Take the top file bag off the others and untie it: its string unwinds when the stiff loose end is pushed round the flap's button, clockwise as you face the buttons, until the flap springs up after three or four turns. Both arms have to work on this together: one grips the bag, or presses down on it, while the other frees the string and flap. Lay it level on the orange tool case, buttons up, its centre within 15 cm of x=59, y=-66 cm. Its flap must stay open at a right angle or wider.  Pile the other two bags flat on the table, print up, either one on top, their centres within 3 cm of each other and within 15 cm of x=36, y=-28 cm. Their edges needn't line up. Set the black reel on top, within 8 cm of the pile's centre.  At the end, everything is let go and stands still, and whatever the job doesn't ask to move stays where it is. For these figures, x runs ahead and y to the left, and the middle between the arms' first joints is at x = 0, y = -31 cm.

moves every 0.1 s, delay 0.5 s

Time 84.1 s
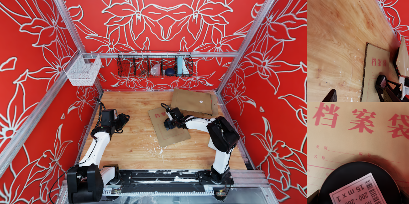C550 R531718373476585547588499548091 L454685362534564569561429536060

R502498502
R502499502
R502499502
R502499502
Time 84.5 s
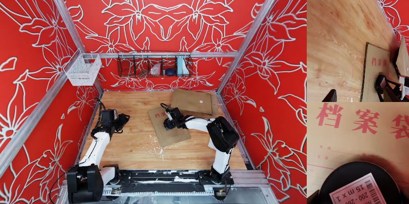C550 R531718373475585546587500549091 L454685362534564569561429536060

R501499501
R501499501501501499514
R501499501501501499508
R501499501501501499506
hold
R501501499
R501501498
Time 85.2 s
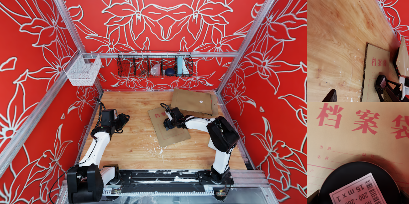C550 R531718373475585546587500549091 L454685362534564569561429536060

R501501498
R501501499
R503485495
R506468491
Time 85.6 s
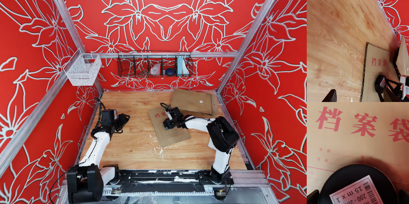C550 R531717374475585547588499548097 L454685362534564569561429536060

R514453484500501500500
R520442480501502501500
R537453470502505501500
R553473460500508500500
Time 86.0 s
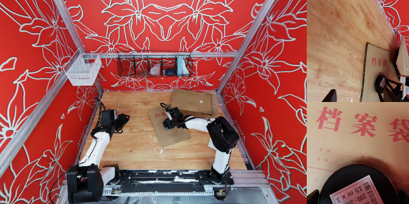C550 R531717374476585547588498548097 L454685362534564569561429536060

R566493452498511499500
R572502451497512498500
R569500454498512499500
R566497455499512500500
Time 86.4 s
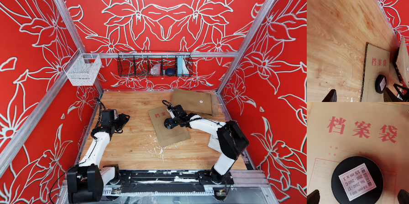C550 R533703370474583550588499548097 L454685362534564569561429536060

R565497455499511500500
R564501452498510500500
R542507463496505499500
R518512475494500499500
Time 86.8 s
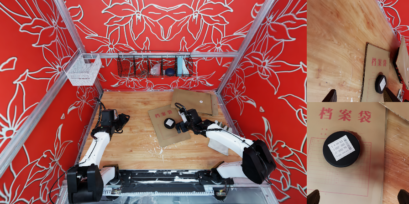C550 R552696356478581555592499540097 L454685362534564569561429536060

R500515486493496499500
R498516490493496499500
R498513491494497500500
R498512492495497500500
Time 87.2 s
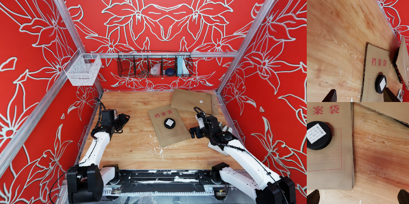C550 R574690345486576563597498523097 L454685362534564569561429536060

R499508494496498501500
R500505496
R499502498
hold
